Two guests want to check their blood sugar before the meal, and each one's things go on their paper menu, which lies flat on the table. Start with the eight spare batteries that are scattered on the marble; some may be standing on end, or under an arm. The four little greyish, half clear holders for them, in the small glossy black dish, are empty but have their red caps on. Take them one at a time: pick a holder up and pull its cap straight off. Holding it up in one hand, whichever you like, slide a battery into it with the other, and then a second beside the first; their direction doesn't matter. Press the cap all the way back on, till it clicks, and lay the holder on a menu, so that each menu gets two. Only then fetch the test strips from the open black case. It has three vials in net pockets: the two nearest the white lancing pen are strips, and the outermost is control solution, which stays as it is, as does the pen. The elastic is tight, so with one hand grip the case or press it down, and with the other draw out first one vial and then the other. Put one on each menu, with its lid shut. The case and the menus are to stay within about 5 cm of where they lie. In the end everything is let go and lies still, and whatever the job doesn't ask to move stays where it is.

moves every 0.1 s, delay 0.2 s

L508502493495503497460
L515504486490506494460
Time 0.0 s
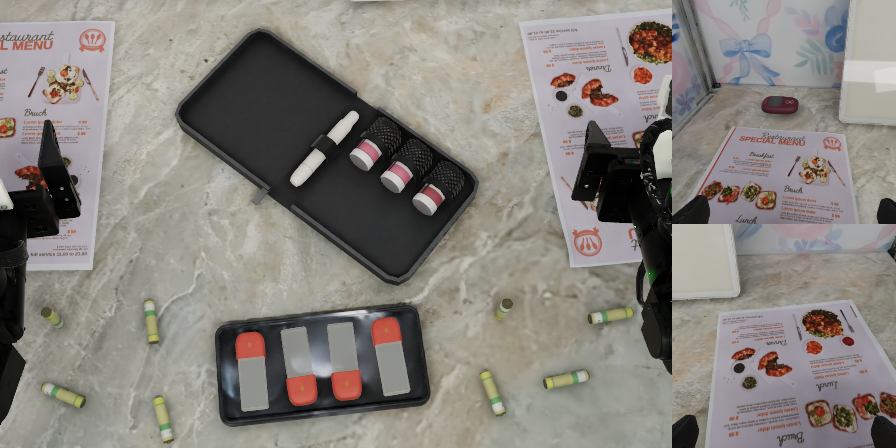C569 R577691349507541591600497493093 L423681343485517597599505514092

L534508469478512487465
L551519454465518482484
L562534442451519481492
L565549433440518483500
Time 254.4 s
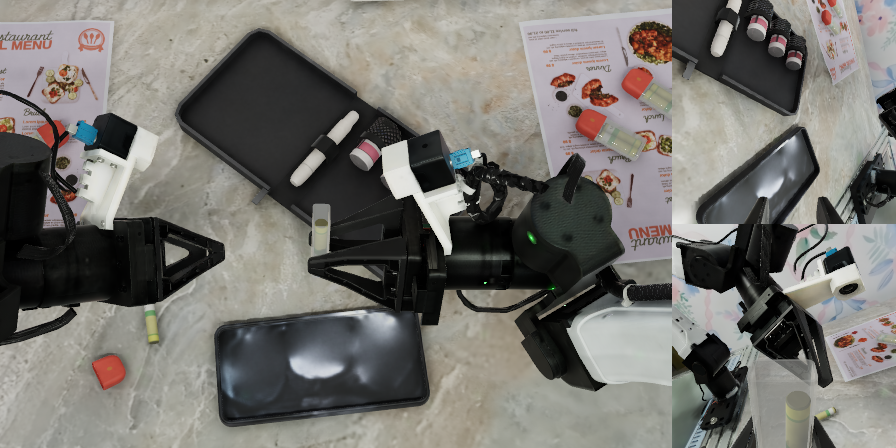C569 R496666309400499501500539592025 L473681312572565526570431480026

R502508501496500498490 L457538494476482550500
R501504500 L457533495480485551500
R501503499 L463521498486489541500
R500502499 L470511501492492532500
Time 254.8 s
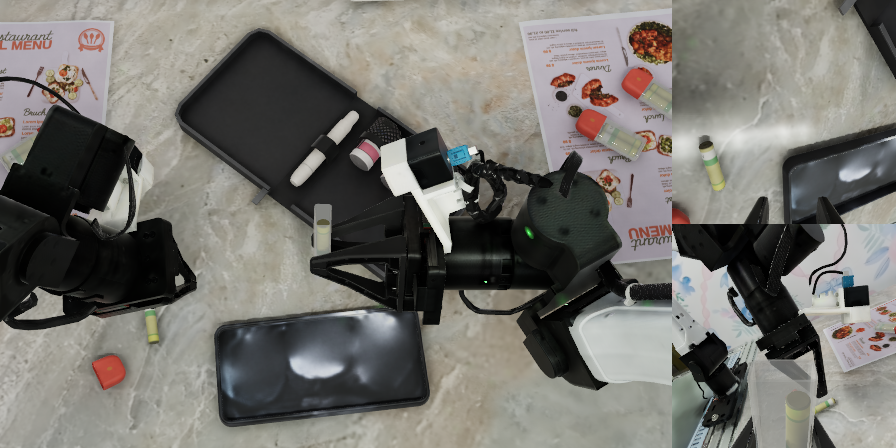C569 R497668309400501502502543590025 L463697309527596506596472510026

L480499503498495519500
L490492505502497510500
L497488507504498504500
L501488508504499501500
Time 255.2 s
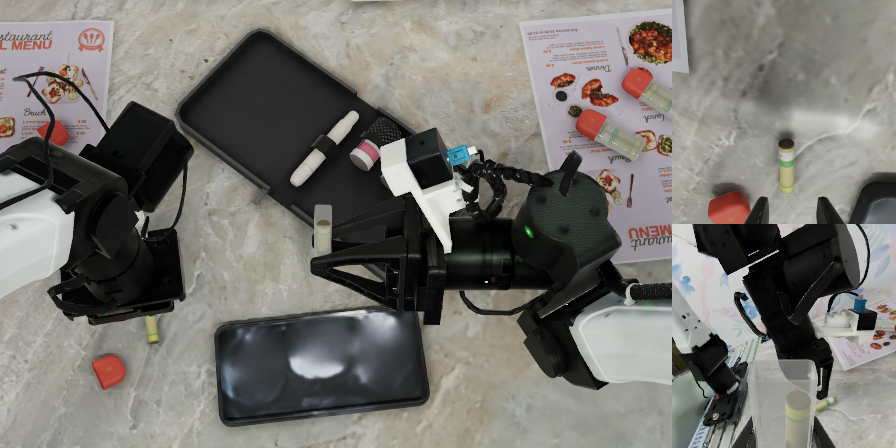C569 R497668309400502501502543590025 L455703307501600495599500517026

L503488509504499500500
L504488509504499499500
L504491507504500499500
L502494504
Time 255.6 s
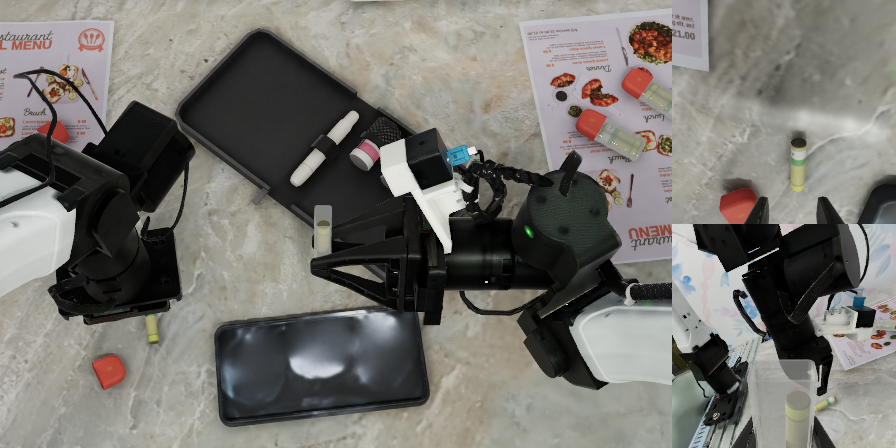C569 R497668309400502501502543590025 L455702308500600497598501518026

L501496501
L501496502
L501496502
L501497501
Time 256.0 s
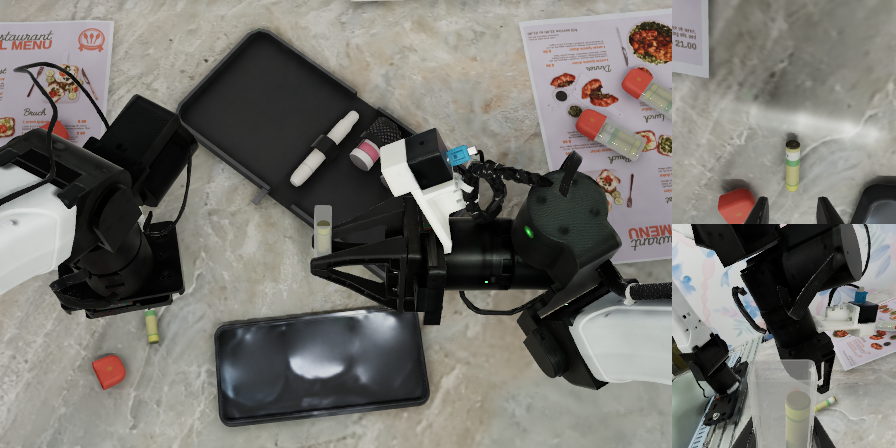C569 R497668309400501501502543590025 L455701309499600498598501518026

hold
hold
hold
hold
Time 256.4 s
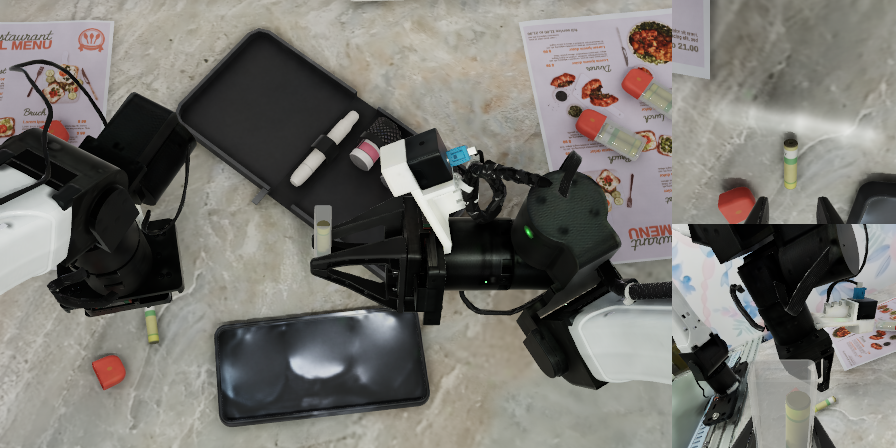C569 R497668309400501501502543590025 L456700309500600499598500518026

L500503500
L500505499
L499512498
L499518498
L499525497
L499528499
L500529500
L500530501
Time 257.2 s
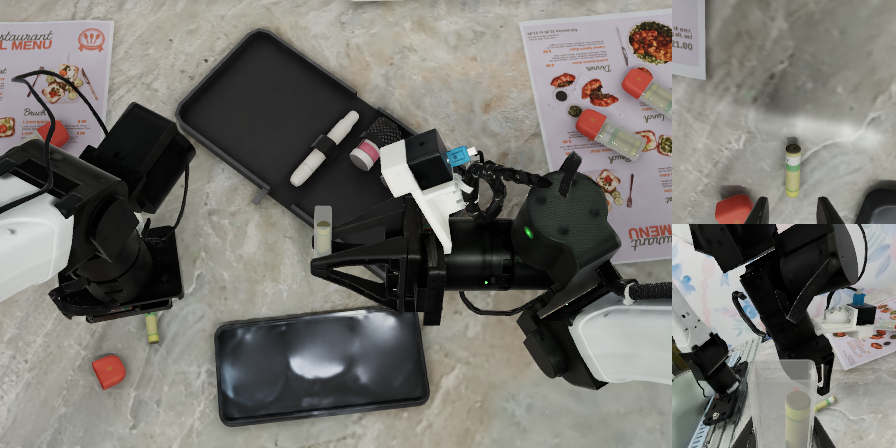C569 R497668309400501501502543590025 L455704308500600499598500518026

L500525501
L500520501
L500515501
L499512500
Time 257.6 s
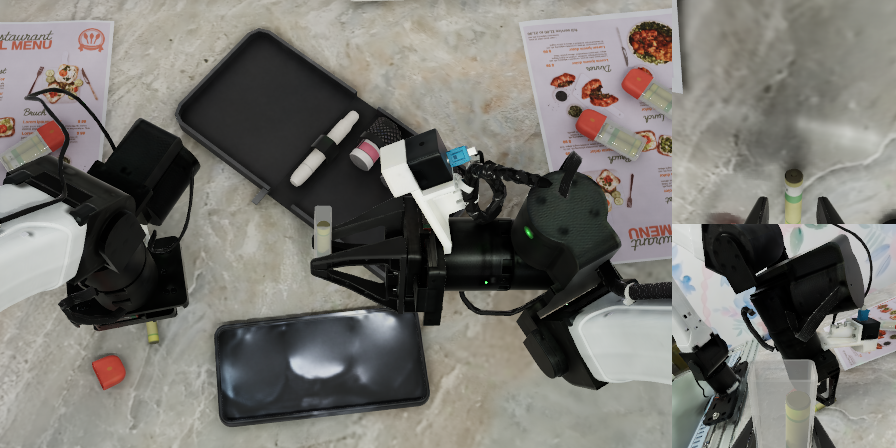C569 R497668309400501501502543590025 L455709309501600500598499518026

L498511498
L497511497
L497511496
L497511496
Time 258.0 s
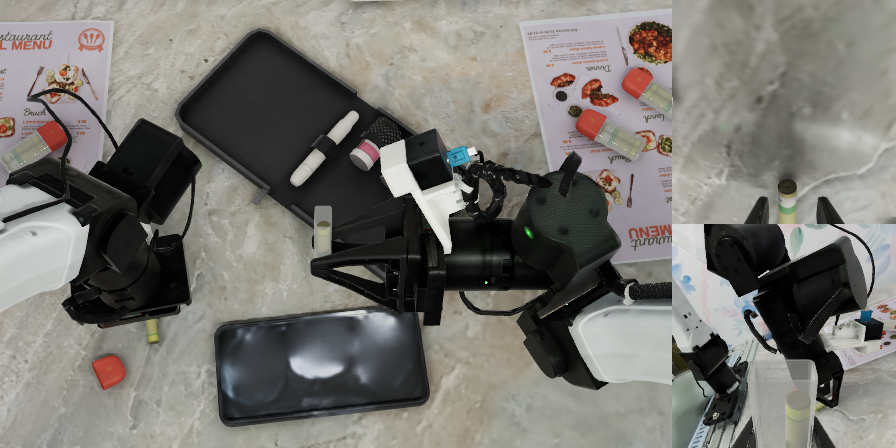C569 R497668309400501501502543590025 L456710309501600501598498518026

L497509496
L498505498
L499502500
hold
